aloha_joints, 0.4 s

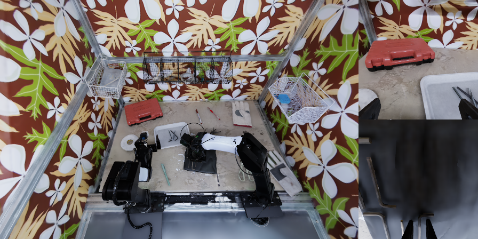R joints 54 120 86 -56 -1 64, 226 9 24, -1 -1 -100, -18 -98 2, 13. L joints -5 85 8 67 -6 -3, 345 290 125, 98 1 -18, 2 -100 3, 94. Camera -118 114 892, 61 -1 -79, -5 -100 -2
[-0.079, 1.479, 0.140, 1.171, -0.108, -0.048, 1.00, 0.939, 2.098, 1.501, -0.977, -0.014, 1.116, 0.14]

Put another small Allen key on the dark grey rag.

[-0.079, 1.479, 0.140, 1.171, -0.108, -0.048, 1.00, 0.929, 1.989, 1.500, -1.000, -0.007, 1.097, 0.14]
